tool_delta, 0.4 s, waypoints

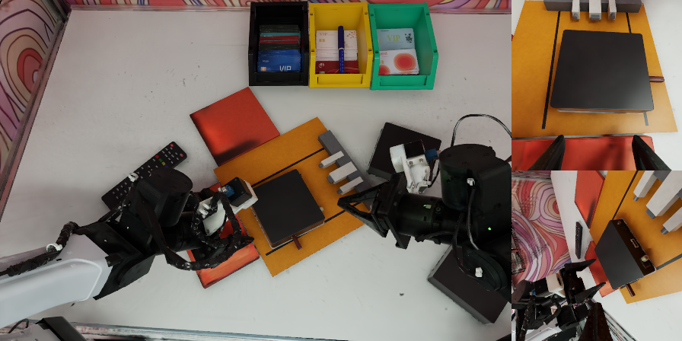R 108 572 209, -77 51 38, 45 86 -24, 0. L -65 655 203, 66 69 31, 46 -4 -89, 61. Camera 696, -5 91 42, 100 5 0

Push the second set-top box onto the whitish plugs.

R500492498504500500500 L498497503503501501501
